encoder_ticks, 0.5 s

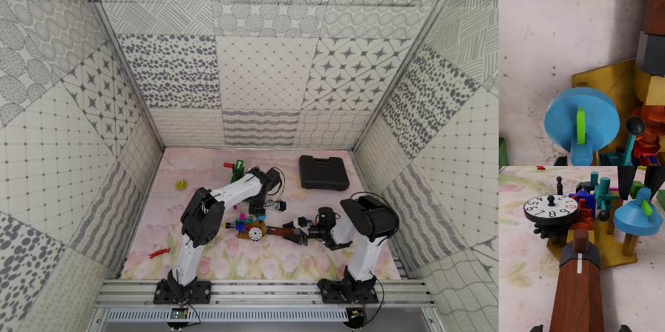R joints 12 112 16 56 -68 -39, 222 -99 29, 9 97 -24, 100 -9 1, 43. L joints -44 120 98 -69 -1 52, 290 29 77, 0 0 -100, -99 11 0, 22. Camera -116 76 888, 64 -1 -77, 0 -100 2
2189,3321,2235,2680,1279,1605,43,1546,3408,3169,1266,2037,2642,22

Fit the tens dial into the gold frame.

2125,3261,2242,2438,1241,1469,43,1545,3399,3214,1202,2031,2633,22
